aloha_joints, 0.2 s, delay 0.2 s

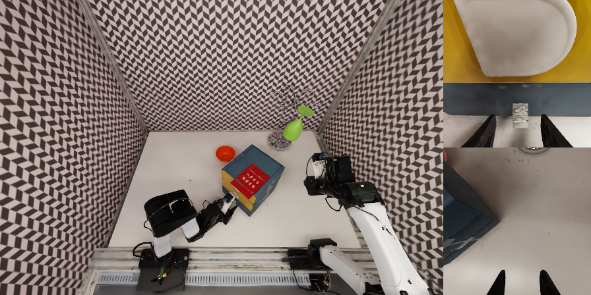R joints 5 53 60 -62 -1 0, 234 -284 232, 56 6 -83, 9 -100 -1, 30. L joints -57 105 13 68 -11 -4, 224 21 41, 64 -65 -40, -71 -70 0, 43. Camera -113 55 889, 63 2 -78, 1 -100 -2
[-0.994, 1.833, 0.234, 1.191, -0.186, -0.062, 0.46, 0.090, 0.922, 1.051, -1.090, -0.009, 0.004, 0.32]

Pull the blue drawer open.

[-0.996, 1.834, 0.234, 1.197, -0.189, -0.060, 0.37, 0.090, 0.922, 1.051, -1.090, -0.009, 0.004, 0.32]
